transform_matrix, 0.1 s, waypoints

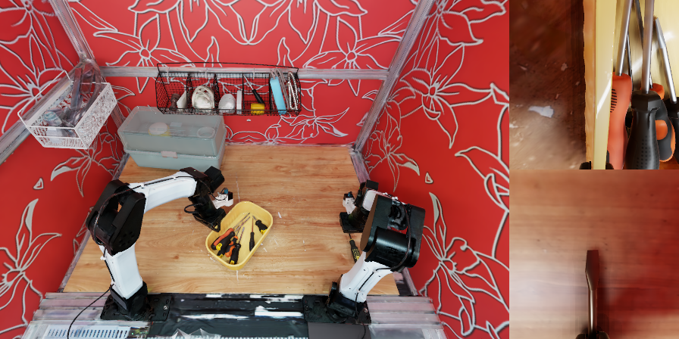R 271 -414 15, 10 -2 -99, 0 -100 2, 4. L 248 84 60, -20 -26 -94, -54 -77 33, 5. Camera -158 -47 850, 66 0 -75, 1 -100 1
right matrix: 0.995 0.003 0.100 0.271 0.005 -1.000 -0.022 -0.414 0.099 0.022 -0.995 0.015; gripper: 0.004
left matrix: 0.815 -0.543 -0.203 0.248 -0.579 -0.772 -0.261 0.084 -0.015 0.331 -0.944 0.060; gripper: 0.005

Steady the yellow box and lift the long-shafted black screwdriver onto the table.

right matrix: 0.992 0.006 0.123 0.273 0.006 -1.000 0.000 -0.413 0.123 0.001 -0.992 0.017; gripper: 0.000
left matrix: 0.811 -0.546 -0.211 0.247 -0.585 -0.765 -0.269 0.085 -0.015 0.342 -0.940 0.060; gripper: 0.000
